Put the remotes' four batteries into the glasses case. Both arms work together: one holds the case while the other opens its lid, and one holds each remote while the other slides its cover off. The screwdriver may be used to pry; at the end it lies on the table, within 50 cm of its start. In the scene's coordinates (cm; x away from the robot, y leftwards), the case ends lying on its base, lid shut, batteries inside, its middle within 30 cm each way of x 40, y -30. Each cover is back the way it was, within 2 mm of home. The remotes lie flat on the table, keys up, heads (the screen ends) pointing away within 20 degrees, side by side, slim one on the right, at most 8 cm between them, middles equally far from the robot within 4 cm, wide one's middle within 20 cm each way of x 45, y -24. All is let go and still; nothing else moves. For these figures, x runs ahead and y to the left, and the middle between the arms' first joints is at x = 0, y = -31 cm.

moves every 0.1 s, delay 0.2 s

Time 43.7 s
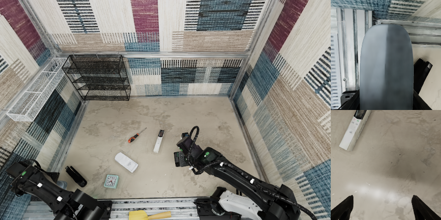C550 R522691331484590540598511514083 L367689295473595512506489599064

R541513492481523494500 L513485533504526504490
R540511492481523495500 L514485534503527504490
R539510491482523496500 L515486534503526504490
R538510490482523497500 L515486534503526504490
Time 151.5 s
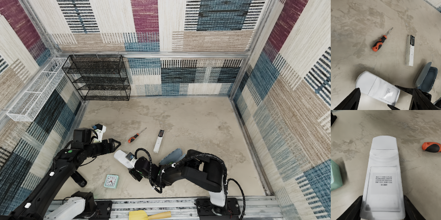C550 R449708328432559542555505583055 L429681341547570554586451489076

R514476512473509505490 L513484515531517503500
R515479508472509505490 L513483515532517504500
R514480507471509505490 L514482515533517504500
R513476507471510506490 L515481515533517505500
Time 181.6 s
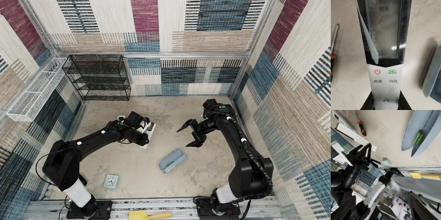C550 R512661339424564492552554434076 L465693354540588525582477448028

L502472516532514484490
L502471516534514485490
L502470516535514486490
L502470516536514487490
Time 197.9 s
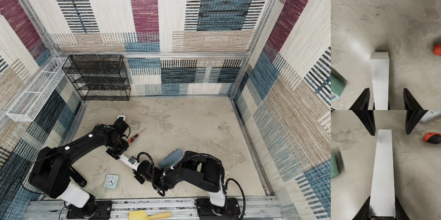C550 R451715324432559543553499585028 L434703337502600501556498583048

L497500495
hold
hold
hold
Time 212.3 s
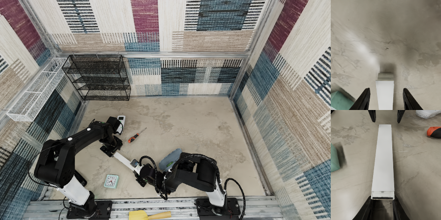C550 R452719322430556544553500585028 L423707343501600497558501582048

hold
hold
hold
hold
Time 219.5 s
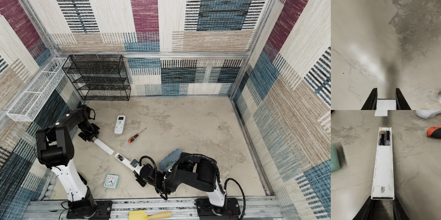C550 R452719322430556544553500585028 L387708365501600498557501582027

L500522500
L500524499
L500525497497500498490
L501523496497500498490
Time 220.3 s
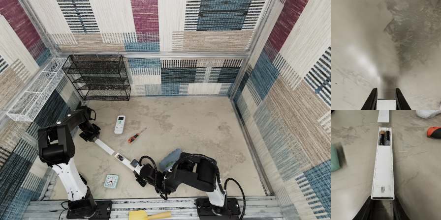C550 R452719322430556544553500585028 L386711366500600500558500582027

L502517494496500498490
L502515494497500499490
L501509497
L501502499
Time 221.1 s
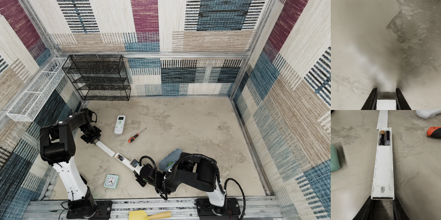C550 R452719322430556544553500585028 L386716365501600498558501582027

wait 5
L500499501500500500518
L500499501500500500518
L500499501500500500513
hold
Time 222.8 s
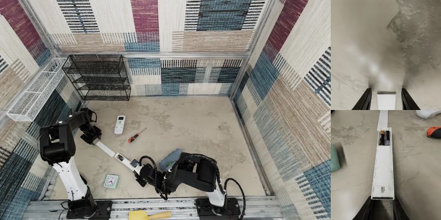C550 R452719322430556544553500585028 L386713366502600497558501582043

L534476472504497499487
L538491468502496498500
L537499470502495497500
L536502473504495497500
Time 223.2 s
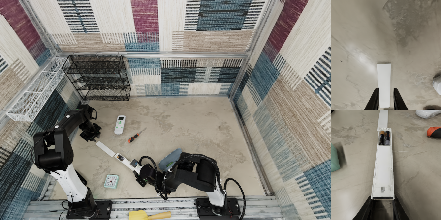C550 R452719322430556544553500585028 L395702360502600502558498582021

L525501484505495498500
L526500486506496498500
L528500485506497497500
L534502478506497497500
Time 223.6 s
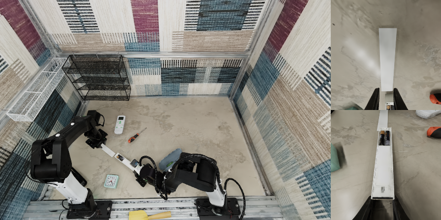C550 R452719322430556544553500585028 L405702352504600504557495582021

L526500484505498497500
L526500485505498496500
L526502486505498496500
L528503481504499496500
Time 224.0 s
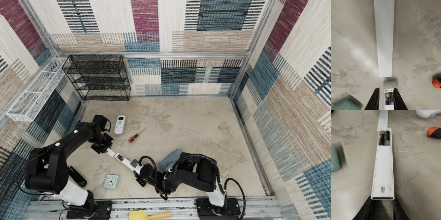C550 R452719322430556544553500585028 L415702345506600507557490582021

L527502483503499496500
L516502491503498497500
L512505493502497498500
L511507493502498499500
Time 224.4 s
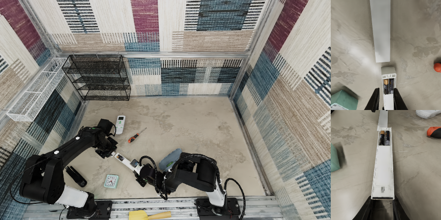C550 R452719322430556544553500585028 L423702340509599510558487580021

L511507492
L510506493
L507505495502498499500
L505506495
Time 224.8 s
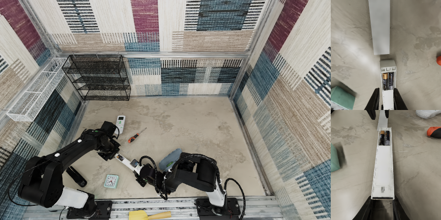C550 R452719322430556544553500585028 L427703337510599510558486580021

L505506495
L506506495
L505505496
L502504497
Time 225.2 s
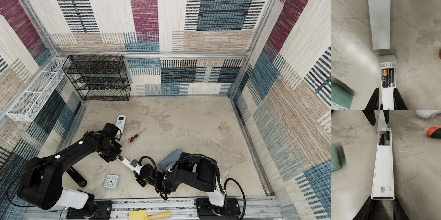C550 R452719322430556544553500585028 L429704336511599510557486581021

L499503499
L498503499
L498503499
L498503499
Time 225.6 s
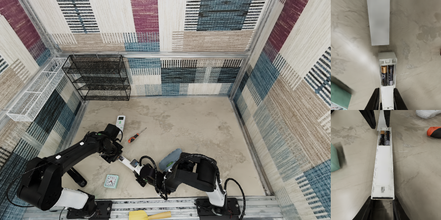C550 R452719322430556544553500585028 L430704336511599510557485581021

L498503499
hold
hold
hold
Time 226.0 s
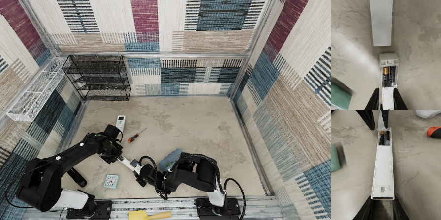C550 R452719322430556544553500585028 L429705335510599511556485581021

hold
hold
hold
L500505499
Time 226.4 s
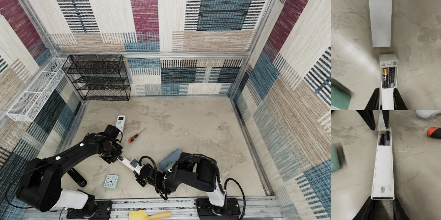C550 R452719322430556544553500585028 L429705335510599512556484581021

L501510500
L501512500
L501511501500499500500
L501512502
L501513501
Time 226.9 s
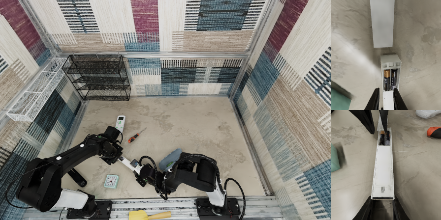C550 R452719322430556544553500585028 L429707335510599513556484581021

L500514501
L500513501
L500510501
L500507501
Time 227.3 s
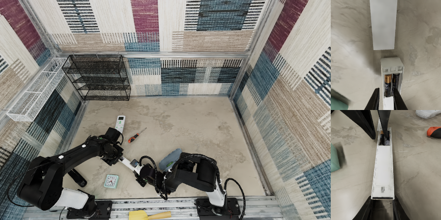C550 R452719322430556544553500585028 L430710335510599513556484581021

L500505501
L500504501
L500504500
L500503500
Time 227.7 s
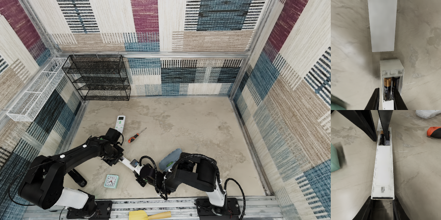C550 R452719322430556544553500585028 L430711335511599513556483581021

L500503499
L500503499
L500503499
L500503499499500500487
L500503499499500500487
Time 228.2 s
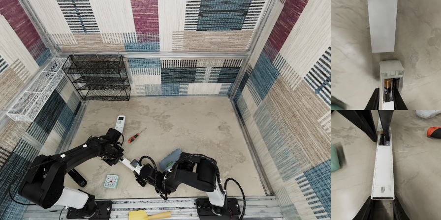C550 R452719322430556544553500585028 L430711335510599513556483581021

L499503498498500501494
L500503499
L499503499
L500502499
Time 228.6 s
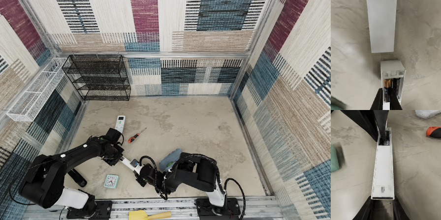C550 R452719322430556544553500585028 L430711335510599513556483581010

L500502499
L500502499
L499502499
L500502499
L500502499
L500502499
L499503499
L499502499
L500502499498500500507
L500502499498500500507
L500502499498500500505
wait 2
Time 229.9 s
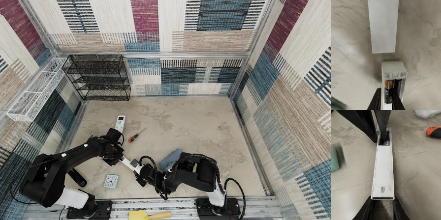C550 R452719322430556544553500585028 L430712335510599512556484581016

hold
L501500500495500503500
L501500500490500506500
L500500500486500508500
L500500500486500509500
L500500500486500510500
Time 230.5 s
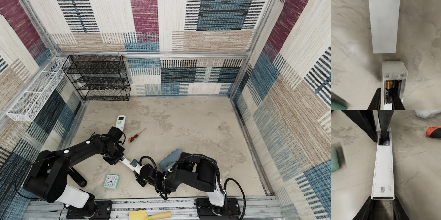C550 R452719322430556544553500585028 L430712335505600503556494582016

L500500500487500510500
L500501500491500507500
L500501500496499504500
hold
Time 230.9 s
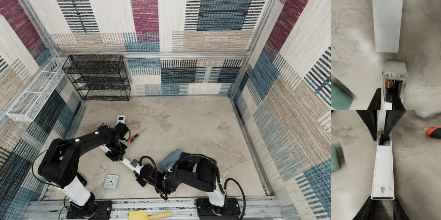C550 R452719322430556544553500585028 L430711336495599488556512582016

L501502502
L501502502
L501502502
L501502502
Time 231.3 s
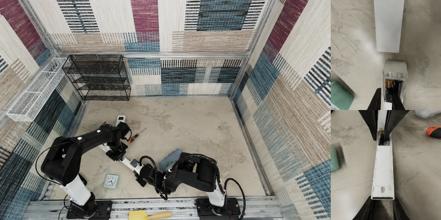C550 R452719322430556544553500585028 L430711336494599488556513582016

L501502502
L501502502500500500492
L501502502500500500492
hold
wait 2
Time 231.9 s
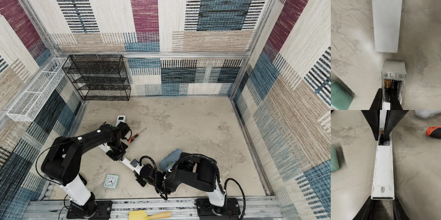C550 R452719322430556544553500585028 L430711336495599490556511582011

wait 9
L500501501505500497500
L500501501510500494500
L500501500514500491500
L502501501516500489500
L502501501515500488500
L502501501515501487500
L502500501515501487500
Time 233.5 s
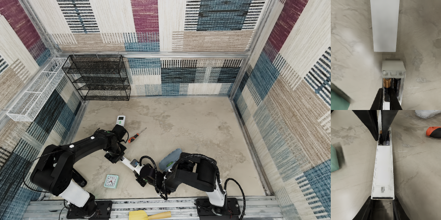C550 R452719322430556544553500585028 L430711336505600507556491582010

L502500500516501487500
L502500500516501488500
L502500499515501488500
L502500499515501488500
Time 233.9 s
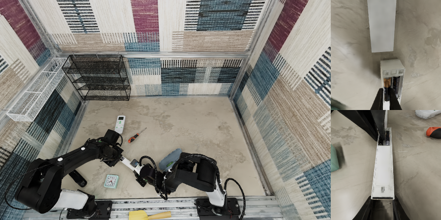C550 R452719322430556544553500585028 L429711335516596524554471579009

L502500500515501488500
L502500500511502491500
L503500500506502494500
L503501500502502497500
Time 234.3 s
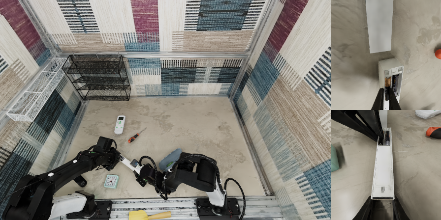C550 R452719322430556544553500585028 L429711335525590537550456575008

L502501500
L502501500
L502501500
L502501500
L502501500
L502501500501502498511
L502501500502502498511
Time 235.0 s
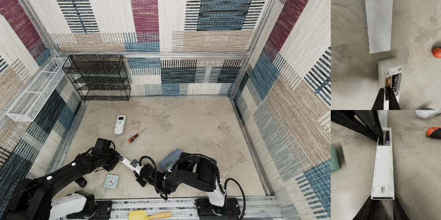C550 R452719322430556544553500585028 L429711334525589537550455574010

L502500501502502498506
L502497502
L501497502
L501497502
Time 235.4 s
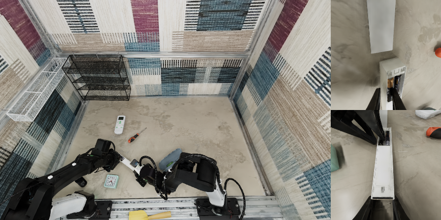C550 R452719322430556544553500585028 L429712334527589537550454574018

L501497502495500503500
L501496502489499506500
L501496503483499510500
L500496502481498512500
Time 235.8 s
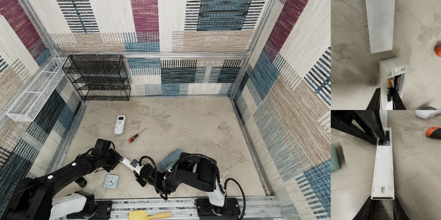C550 R452719322430556544553500585028 L430712335526591532551459576018

L498498498480498513500
L497497497480498514500
L497498497480498514500
L497498497480498515500
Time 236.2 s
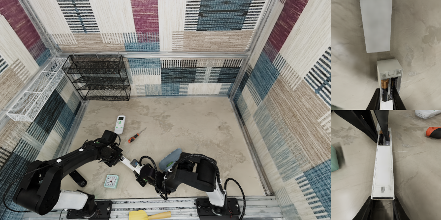C550 R452719322430556544553500585028 L430711336517597515555478581018

L497498497481498516500
L496498497481499517500
L496499497481500517500
L496499497482500518500
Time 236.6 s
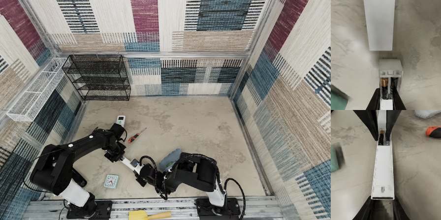C550 R452719322430556544554500584028 L431711337503600495557502582018

L496500495487499514500
L494499493491499510500
L495500494495499507500
L495500494496499506500
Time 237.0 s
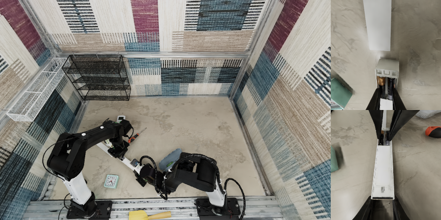C550 R452719322430556544554500584028 L432711338493598483557518580018

L495500494496499506500
L495500494496499506500
L495500494497499505500
L495500494497499504500
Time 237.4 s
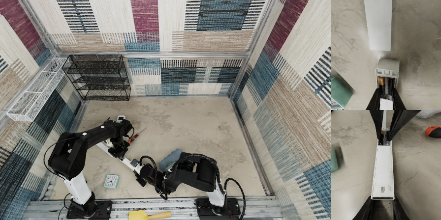C550 R452719322430556544554500584028 L432711338492598482556520580018

L495500494497499503500
L495500495497499502489
L496500495498500502489
L497500495498500501495
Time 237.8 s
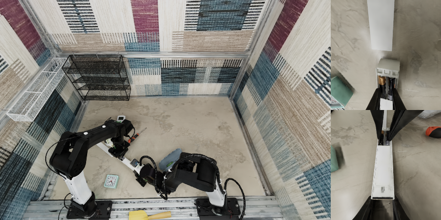C550 R452719322429556543553500585028 L431711338490598481555521581012

L498500495
L499500498
L502500501
L503500502
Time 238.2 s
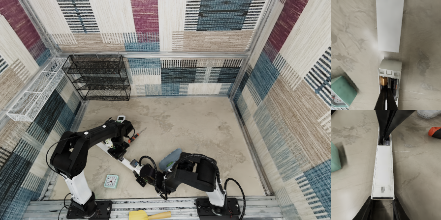C550 R452719321429556543552500585028 L430710336487597478555525580003

L503500502
L503500503
L503500503
L503500503
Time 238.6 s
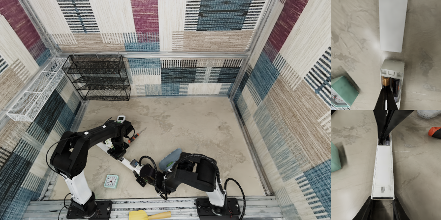C550 R452719321429556543552500585028 L430711336487597478555526580003

L503500503
L503500502
L503499503
L503500503
L502500503
L502499503
L502499503501500499516
L502500503501501499516
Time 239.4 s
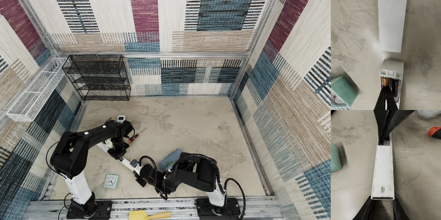C550 R452719321429556543552500585028 L430711336487597478555525580006

L501499501501500500509
L503500504
L503500505
L502500505
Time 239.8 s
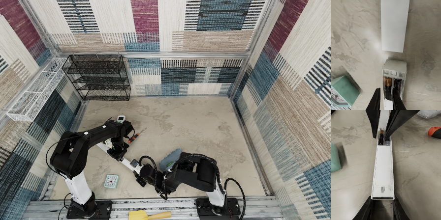C550 R452719322429556543552501585028 L430710336487597478555526580018

L502500504
L502500503
L501503502506500496500
L501506502511500493500
L501506501510500493500
L502505502505501495500
L502505502
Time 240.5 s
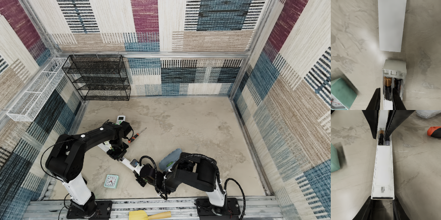C550 R452719322429556543553501585028 L430711336491599487555515582018

L502504501
L502504501
L502504501
L502504501
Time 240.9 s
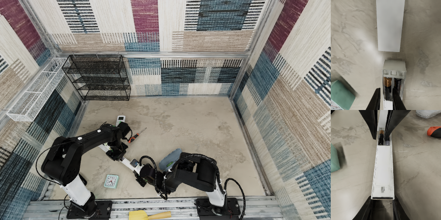C550 R452719322429556543553501585028 L430711336493599488556514582018

L502504501
L502504501500500499490
L502504501500500499490
L500504499499500500495
L498504497
L498504497
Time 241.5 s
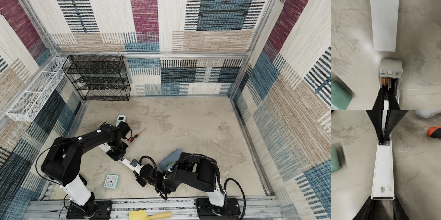C550 R452719322430556544553500585028 L431711336494599489556512582007

L498504497
L498503497
L498503497
L498503497
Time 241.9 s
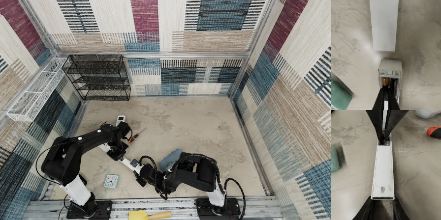C550 R452719322430556544553500585028 L431711337494599489556512582007

L498503497
L498503497
L498503497
L498503497
L498503497
L498502497503500498500
L498502497508500495500
L498502497512500491500
L498502497514500490500
L499502498514500490500
L499502498514501490500
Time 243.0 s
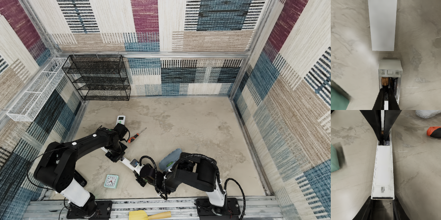C550 R452719322430556544553500585028 L431711336503600502556497583006

L498501498513501491500
L498501497513501490500
L498501497514500491500
L498502497514500491500
